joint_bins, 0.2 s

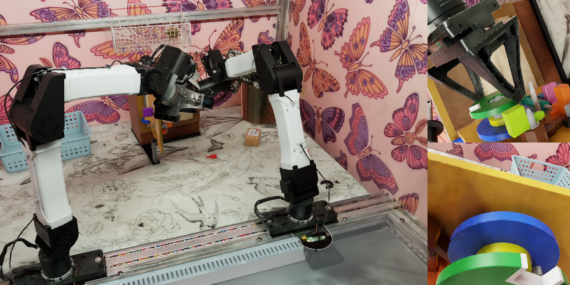R joints 12 115 88 -25 -69 -66, 418 -58 212, 3 97 -26, 96 4 27, 71. L joints -61 94 82 -28 -35 75, 307 -44 265, 80 -27 -53, -44 33 -83, 82. Camera -685 148 715, 82 -26 -51, -30 -95 0

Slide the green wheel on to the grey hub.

130 130 132 124 129 127 84 128 128 128 128 128 128 223
